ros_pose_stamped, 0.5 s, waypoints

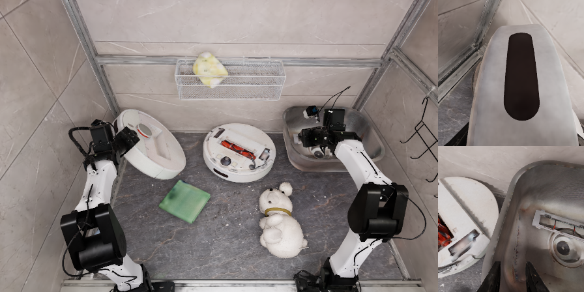R 508 -307 228, 72 15 -68, 21 -98 0, 28. L 482 396 250, 84 -1 -54, 35 -75 56, 77. Camera -131 74 926, 65 -3 -76, -4 -100 1
right_pose: {position: {x: 0.5079, y: -0.3068, z: 0.2277}, orientation: {x: -0.911, y: -0.096, z: -0.400, w: 0.043}}
right_gripper: {position: 0.0278}
left_pose: {position: {x: 0.4818, y: 0.3965, z: 0.2504}, orientation: {x: 0.822, y: 0.306, z: 0.449, w: 0.171}}
left_gripper: {position: 0.0768}

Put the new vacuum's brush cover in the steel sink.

right_pose: {position: {x: 0.4877, y: -0.2314, z: 0.2400}, orientation: {x: -0.905, y: -0.145, z: -0.394, w: 0.068}}
right_gripper: {position: 0.0284}
left_pose: {position: {x: 0.4631, y: 0.4422, z: 0.3047}, orientation: {x: 0.903, y: 0.118, z: 0.413, w: 0.009}}
left_gripper: {position: 0.0402}
